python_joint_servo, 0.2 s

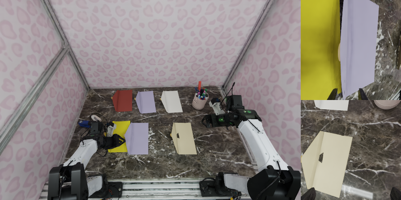R joints -4 72 66 -58 -16 -10, 299 -280 193, 44 24 -87, 21 -97 -16, 90. L joints 6 70 31 -31 38 -7, 240 225 66, 33 -59 -74, 1 -78 63, 27. Camera -114 55 890, 63 0 -77, -1 -100 0
right.servo_j([-0.073, 1.254, 1.154, -1.005, -0.273, -0.173])
right.gripper.move(0.090)
left.servo_j([0.103, 1.218, 0.542, -0.542, 0.668, -0.130])
left.gripper.move(0.027)

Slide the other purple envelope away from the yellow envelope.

right.gripper.move(0.091)
left.servo_j([0.111, 1.227, 0.526, -0.538, 0.691, -0.127])
left.gripper.move(0.028)
